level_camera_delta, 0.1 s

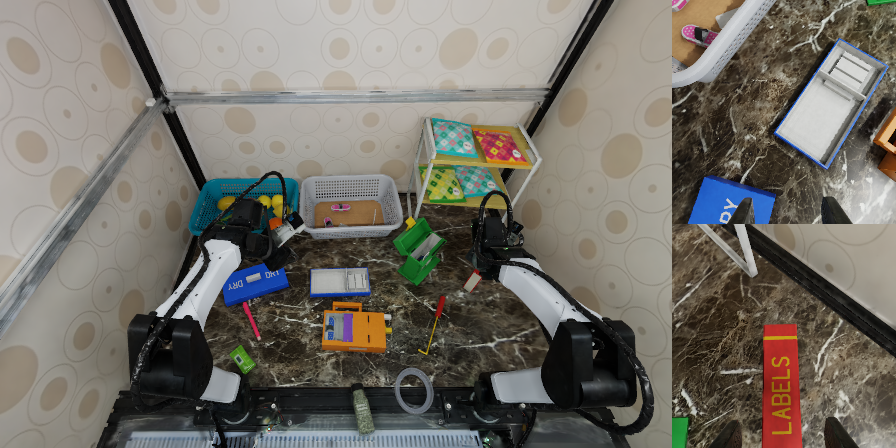R 447 721 469, 51 71 49, 69 0 -72, 48. L -123 686 462, 51 78 37, 59 -1 -81, 37. Camera 875, 0 77 64, 100 0 0

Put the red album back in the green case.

R509519512499500500501 L500500500500500500501
